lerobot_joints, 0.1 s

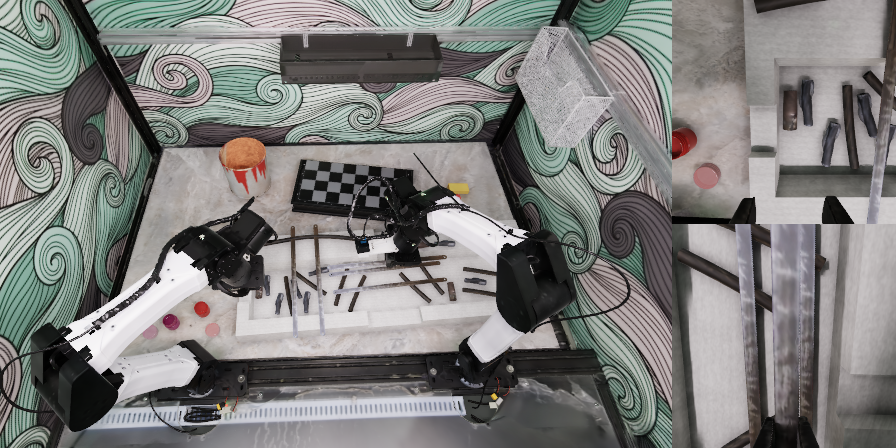R joints 27 92 65 -57 -14 -67, 247 -136 98, -2 25 -97, 100 8 0, 11. L joints -38 65 55 -69 -11 -40, 183 198 156, 28 1 -96, 4 -100 0, 36. Camera -180 21 918, 55 -3 -83, -4 -100 1
{"right_j1.pos": 26.6, "right_j2.pos": 92.1, "right_j3.pos": 64.6, "right_j4.pos": -57.3, "right_j5.pos": -13.6, "right_j6.pos": -67.2, "right_grip.pos": 12, "left_j1.pos": -38.1, "left_j2.pos": 64.7, "left_j3.pos": 55.5, "left_j4.pos": -68.8, "left_j5.pos": -10.8, "left_j6.pos": -40.3, "left_grip.pos": 38}

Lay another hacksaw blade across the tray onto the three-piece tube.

{"right_j1.pos": 21.5, "right_j2.pos": 86.6, "right_j3.pos": 62.0, "right_j4.pos": -60.2, "right_j5.pos": -13.2, "right_j6.pos": -62.2, "right_grip.pos": 0, "left_j1.pos": -38.1, "left_j2.pos": 64.7, "left_j3.pos": 55.5, "left_j4.pos": -68.8, "left_j5.pos": -10.8, "left_j6.pos": -40.3, "left_grip.pos": 39}
